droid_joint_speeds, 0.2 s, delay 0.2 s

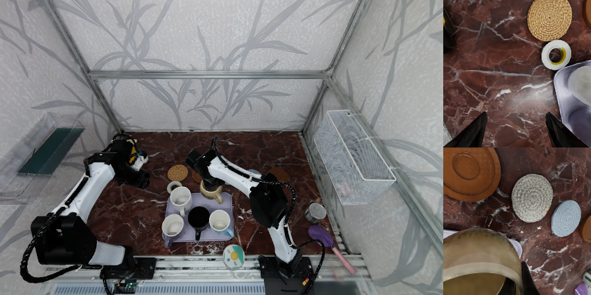R joints 48 119 104 -74 22 28, 318 -50 112, 28 -24 -93, 29 -90 33, 7. L joints 1 83 71 -63 3 15, 298 295 151, 24 -6 -97, -25 -97 0, 70. Camera -117 -56 883, 64 0 -77, 0 -100 0

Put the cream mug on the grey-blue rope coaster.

[-0.28, -0.10, -0.10, 0.02, 0.00, -0.03, 1.00, 0.00, 0.00, 0.00, 0.00, 0.00, 0.00, 0.25]
